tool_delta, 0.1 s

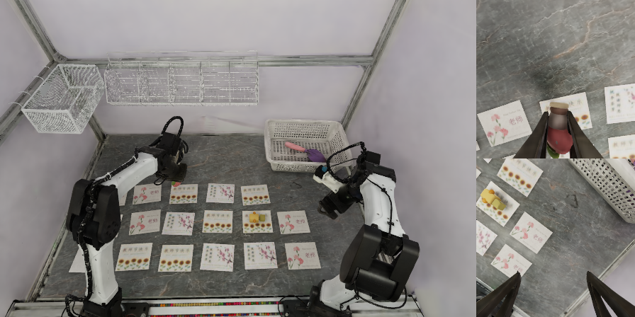R 312 741 413, -23 94 25, 75 1 66, 91. L -230 807 565, 6 93 37, 99 0 -17, 26. Camera 883, 1 78 63, 100 -1 0

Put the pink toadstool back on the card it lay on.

R500500500500500500501 L467518499499504501496
